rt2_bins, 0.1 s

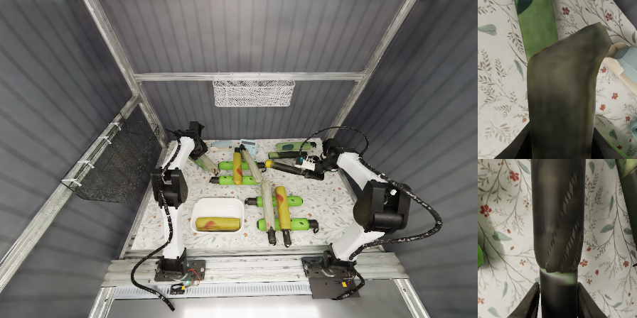R 397 -308 106, 27 26 -93, 92 -35 17, 34. L 543 282 117, 39 9 -92, 65 -74 20, 43. Camera -53 57 795, 63 -1 -77, -2 -100 -1

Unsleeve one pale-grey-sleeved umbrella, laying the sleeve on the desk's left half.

0 139 123 127 127 123 136 255 126 136 126 131 131 124 255
